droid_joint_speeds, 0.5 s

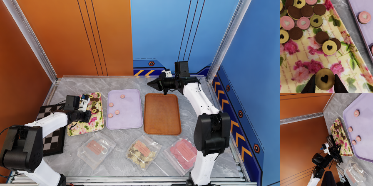R joints 7 108 95 -31 -56 58, 457 -114 258, 32 87 -38, -23 -32 -92, 0. L joints -5 95 53 -14 6 6, 396 252 56, 54 -14 -83, -23 -97 2, 29. Camera -128 -62 881, 64 0 -77, 0 -100 -1

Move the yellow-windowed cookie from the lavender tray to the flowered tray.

[0.00, 0.00, 0.00, 0.00, 0.00, 0.00, 1.00, 0.20, -0.14, -0.48, 0.35, 0.03, 0.06, 0.71]
